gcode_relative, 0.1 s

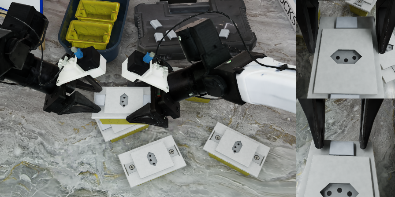R 267 27 144, -1 85 -52, 100 -1 -2, 77. L 268 103 154, -2 -78 -63, -100 1 1, 43. Camera -110 3 746, 54 -1 -84, -1 -100 1

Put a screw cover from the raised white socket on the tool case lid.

T1 G91 G1 X0.0 Y0.0 Z0.0 A0.0 B0.0 C0.0 S35.8
T2 G91 G1 X0.1 Y-0.6 Z0.1 A0.0 B0.0 C0.0 S44.3
